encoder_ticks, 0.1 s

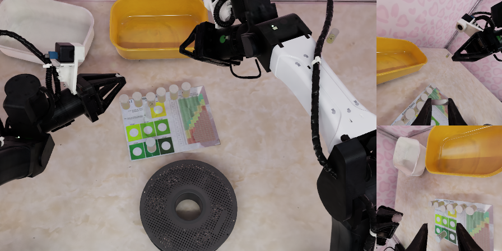R joints 21 121 109 -42 -29 27, 474 -32 185, 30 64 -70, 18 -76 -62, 38. L joints -8 102 41 50 46 -26, 413 120 167, 57 -81 -13, -64 -54 55, 22. Camera 20 -6 877, 38 -2 -92, -1 -100 2
2287,3423,3292,1576,1717,2353,38,1953,3205,2515,2622,2575,1757,22

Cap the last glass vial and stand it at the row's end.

2243,3365,3205,1639,1745,2281,38,1938,3128,2527,2423,2513,1664,0
